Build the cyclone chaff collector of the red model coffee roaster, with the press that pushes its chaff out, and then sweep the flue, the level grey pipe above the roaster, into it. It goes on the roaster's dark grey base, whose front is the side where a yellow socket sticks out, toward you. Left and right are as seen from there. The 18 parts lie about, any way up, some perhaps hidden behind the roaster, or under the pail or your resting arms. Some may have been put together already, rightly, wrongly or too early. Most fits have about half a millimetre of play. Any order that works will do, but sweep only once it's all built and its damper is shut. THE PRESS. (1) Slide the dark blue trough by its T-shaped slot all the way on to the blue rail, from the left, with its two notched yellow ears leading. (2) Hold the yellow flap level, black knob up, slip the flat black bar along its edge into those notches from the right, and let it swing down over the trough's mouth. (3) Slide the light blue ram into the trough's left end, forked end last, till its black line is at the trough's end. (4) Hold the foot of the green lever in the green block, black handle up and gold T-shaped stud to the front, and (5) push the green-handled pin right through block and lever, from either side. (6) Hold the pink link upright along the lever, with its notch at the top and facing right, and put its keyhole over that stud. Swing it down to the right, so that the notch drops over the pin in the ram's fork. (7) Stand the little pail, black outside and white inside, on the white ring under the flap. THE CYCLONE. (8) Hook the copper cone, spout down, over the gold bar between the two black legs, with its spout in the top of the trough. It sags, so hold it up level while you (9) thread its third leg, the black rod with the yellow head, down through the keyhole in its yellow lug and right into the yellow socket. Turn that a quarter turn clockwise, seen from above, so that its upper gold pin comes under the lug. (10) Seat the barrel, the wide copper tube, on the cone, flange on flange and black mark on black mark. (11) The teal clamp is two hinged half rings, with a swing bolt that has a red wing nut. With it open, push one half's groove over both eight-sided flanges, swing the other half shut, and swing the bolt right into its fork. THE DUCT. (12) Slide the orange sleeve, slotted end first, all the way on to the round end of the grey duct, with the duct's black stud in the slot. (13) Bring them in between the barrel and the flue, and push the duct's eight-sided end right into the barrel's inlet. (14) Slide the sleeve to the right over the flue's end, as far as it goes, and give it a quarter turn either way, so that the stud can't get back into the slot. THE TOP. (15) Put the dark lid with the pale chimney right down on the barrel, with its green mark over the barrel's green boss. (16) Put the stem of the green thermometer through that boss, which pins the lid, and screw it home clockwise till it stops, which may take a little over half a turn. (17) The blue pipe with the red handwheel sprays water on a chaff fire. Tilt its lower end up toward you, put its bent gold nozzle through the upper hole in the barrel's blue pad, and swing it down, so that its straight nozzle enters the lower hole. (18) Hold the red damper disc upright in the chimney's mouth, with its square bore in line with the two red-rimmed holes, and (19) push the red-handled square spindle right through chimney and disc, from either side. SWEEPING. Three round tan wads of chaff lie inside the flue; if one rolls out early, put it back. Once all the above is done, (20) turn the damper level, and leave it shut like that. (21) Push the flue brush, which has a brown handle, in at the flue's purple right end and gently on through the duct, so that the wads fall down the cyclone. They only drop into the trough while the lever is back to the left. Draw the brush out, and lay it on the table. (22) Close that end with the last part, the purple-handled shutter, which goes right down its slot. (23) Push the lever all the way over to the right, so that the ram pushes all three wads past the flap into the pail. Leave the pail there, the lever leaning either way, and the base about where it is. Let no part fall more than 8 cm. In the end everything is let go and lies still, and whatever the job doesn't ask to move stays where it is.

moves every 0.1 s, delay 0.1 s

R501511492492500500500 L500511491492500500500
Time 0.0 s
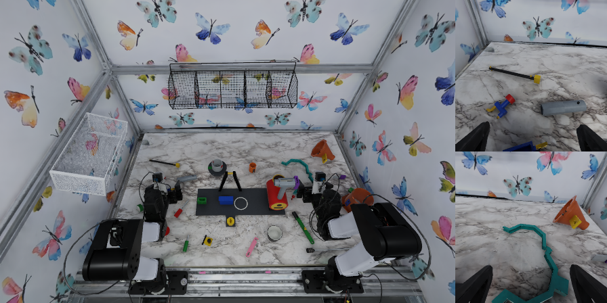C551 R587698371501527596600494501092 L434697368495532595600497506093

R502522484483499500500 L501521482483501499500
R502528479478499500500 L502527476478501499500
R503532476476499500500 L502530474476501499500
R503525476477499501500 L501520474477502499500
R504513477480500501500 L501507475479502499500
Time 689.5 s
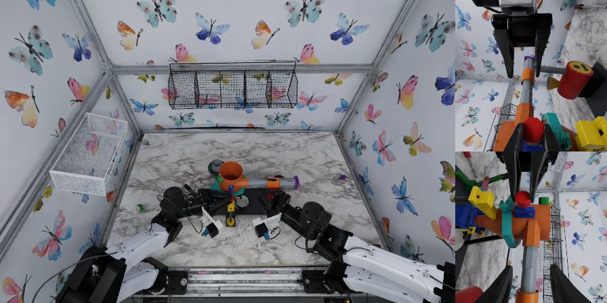C551 R524661335428513568494401512046 L503665333597502524500599490021

L500500500500500500490
hold
hold
hold
L500499499499500500514
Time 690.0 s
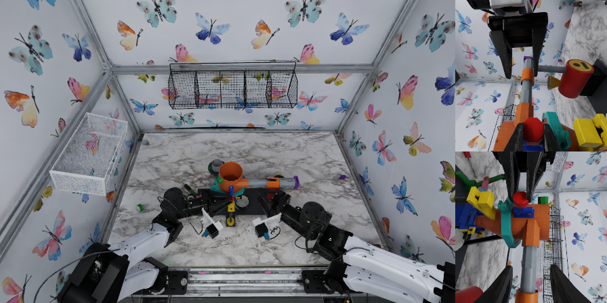C551 R524661335428513568494401512046 L503666333597502524500600493021

L500499500499500500510
L500499500499500500506
hold
hold
hold
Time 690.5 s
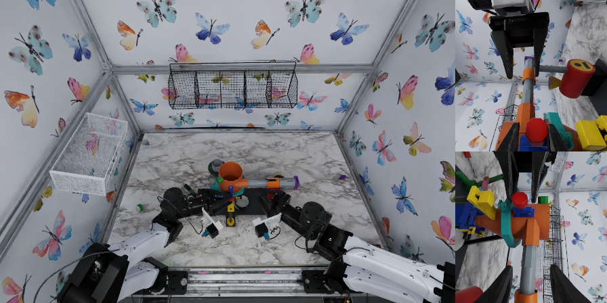C551 R524661335428513568494401512046 L503665333597501524500600493030

hold
L500502500
hold
hold
hold
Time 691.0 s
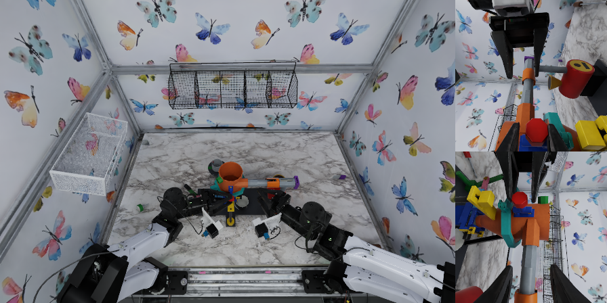C551 R524661335428513568494401512046 L503665333597502524500600492030

hold
hold
hold
L500501499500500500537
L499502498500501500537
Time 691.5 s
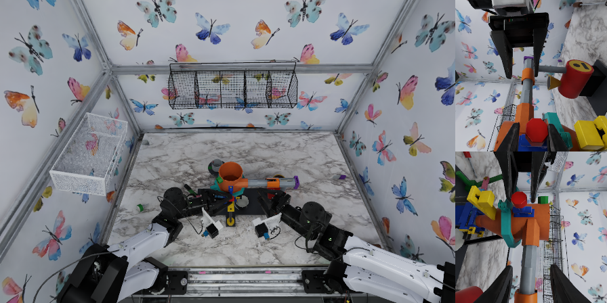C551 R524661335428513568494401512046 L503665333597502524500600492047

L494503497499501500520
L489504495
L487505494498502501500
L487509492497502501500
L484515491494502502500
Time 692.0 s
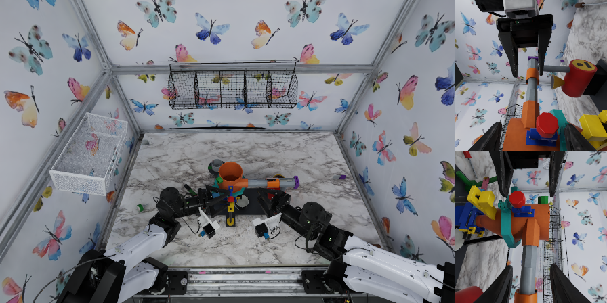C551 R524661335428513568494401512046 L500663333597500523501600494067

L480519491492501503500
L482517495489499503500
L488515499487498503500
L493513500483497504500
L494510502480497504500
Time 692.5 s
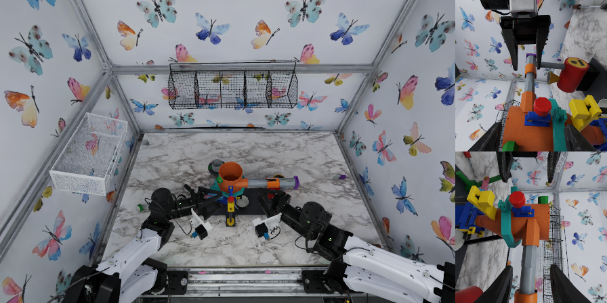C551 R524661335428513568494401512046 L494664332597503524500599487067

L492501504480495503500
L491497507478494503500
L490498507475493503500
L489498508473492504500
L486496510470491504500
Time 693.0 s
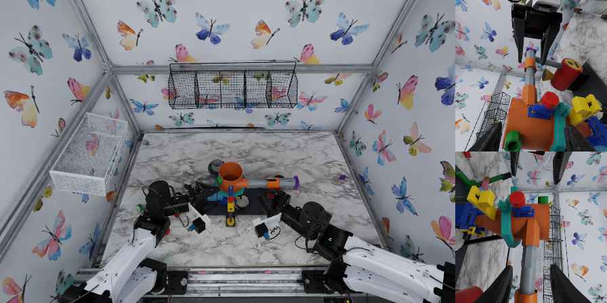C551 R524661335428513568494401512046 L492660333596510527499595468067

L484494512468489504500
L484493515469488503500
L485495517470488503500
L485501521470487503500
L485504524472487503500
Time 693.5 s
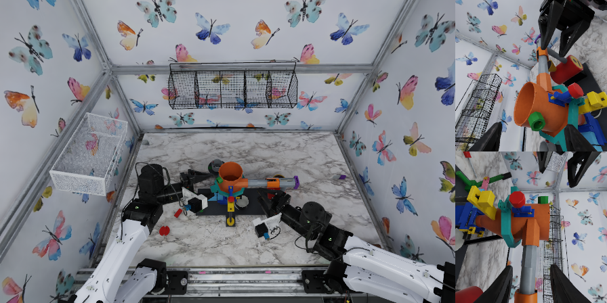C551 R524661335428513568494401512046 L486649340591523535503580440067

L486509527473486503500
L487512529474486503500
L489517533475486503500
L489520535476486502500
L490527538477486502500
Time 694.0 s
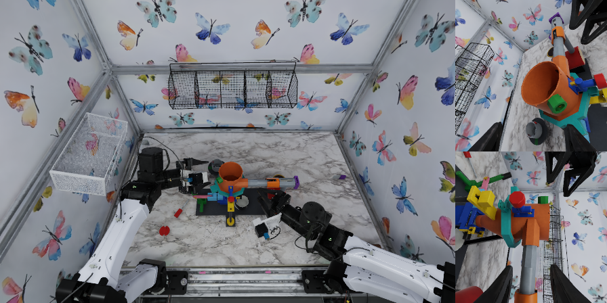C551 R525661335428513568494401512046 L483649350585535540511563423067

L491530540478485502500
L493524528484489502500
L495525528486490502500
L497527529486490502500
L498526529487491502500
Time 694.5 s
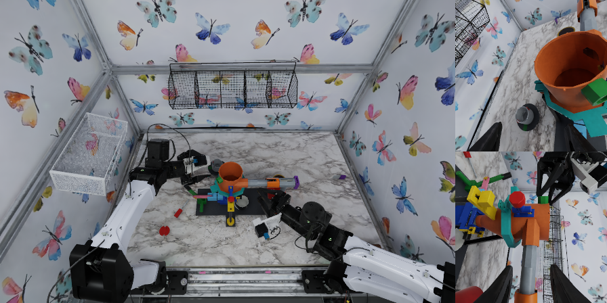C551 R525661335428513568494401512046 L481657362578546543522544413067

L498532530486491502500
L498533530487491502500
L499533531487491502500
L501537531487491502500
L502538531487492501500
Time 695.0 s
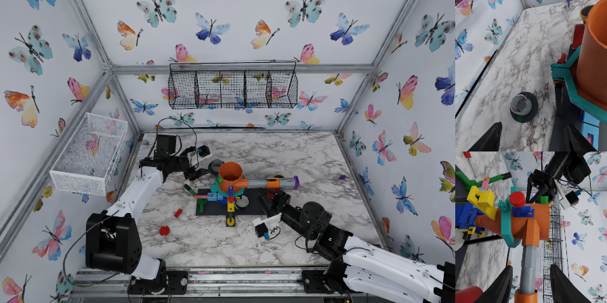C551 R525661335428513568494401512046 L480669373571556542532527409067

L503539531487492501500
L503541531487492501500
L504539528488492501500
L504535524489493501500
L503529519491495501500
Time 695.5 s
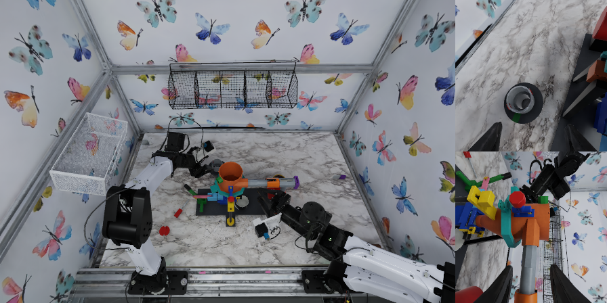C551 R525661335428513568494401512046 L480685384566565537542509410067

L503524517493496501500
L502522513494497501500
L503522510495497501500
L503521508495498501500
L503520507496499501500
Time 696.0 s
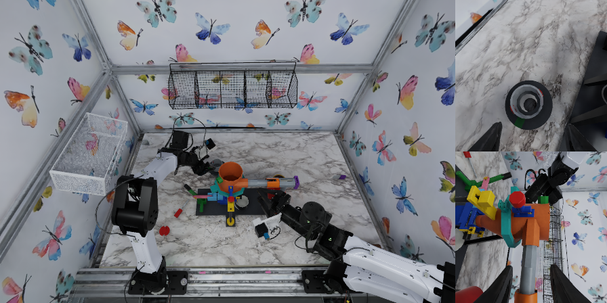C551 R525661335428513568494401512046 L481691389564568536547502412067

L503518508496499501500
L502517507496499501500
L502518507496499501500
L502518504496500501500
L502516502497500501500
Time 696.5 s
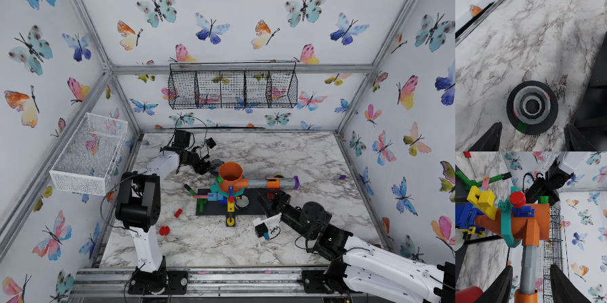C551 R525661335428513568494401512046 L481693392563569535549500413067

L502514500
L502512500
L502512500
L502512500
L502511500
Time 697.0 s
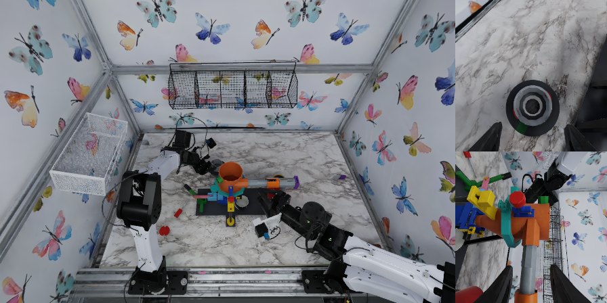C551 R525661335428513568494401512046 L481694392563570535549499413067

L501508500
L500503501
hold
hold
hold
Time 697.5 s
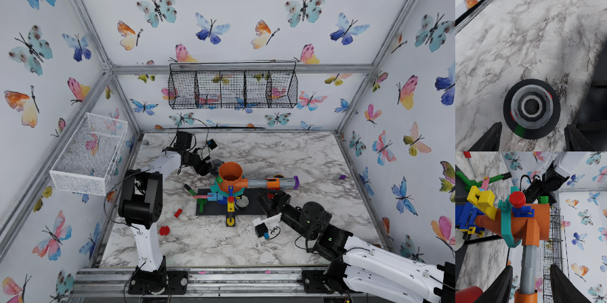C551 R525661335428513568494401512046 L481696392563570534549498413067

hold
L501503501
L503505503
L505506505501500501500
L506504506
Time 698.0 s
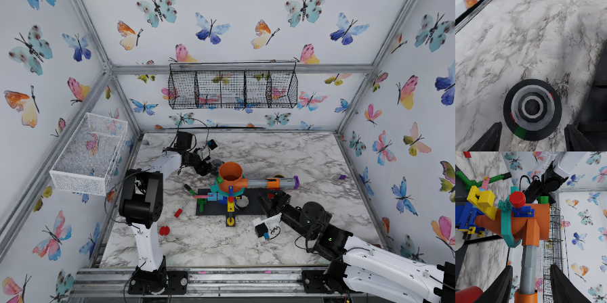C551 R525661335428513568494401512046 L482697392563570533549498413067

L507501507
L506500509503500500500
L504498508
L505499507
L506500506
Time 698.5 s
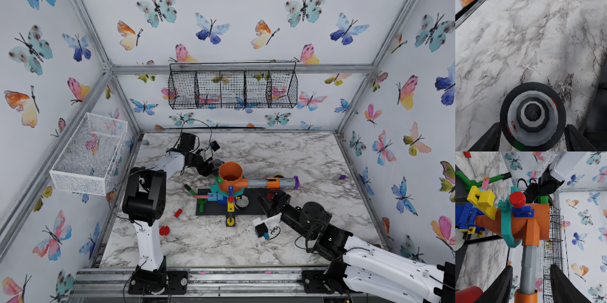C551 R525661335428513568494401512046 L484700394562571534548500412067

L507502506500499500500
L506503505
L506502505
L506501505
L506501505
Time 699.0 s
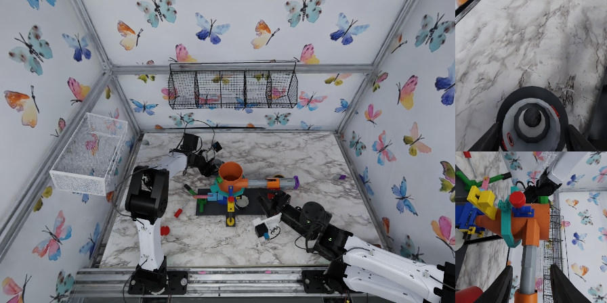C551 R525661335428513568494401512046 L486703394562571533547500412067

L506502505500499499500
L504500505
L502498505
L501495504
L501494504
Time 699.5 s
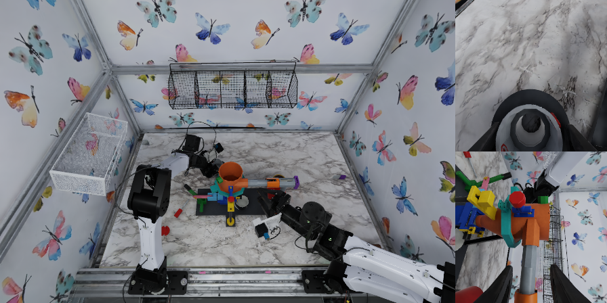C551 R525661335428513568494401512046 L487705395562572533547500412067

L501495504
L501495504
L501495503
L501497501
hold
L500500500499499500473
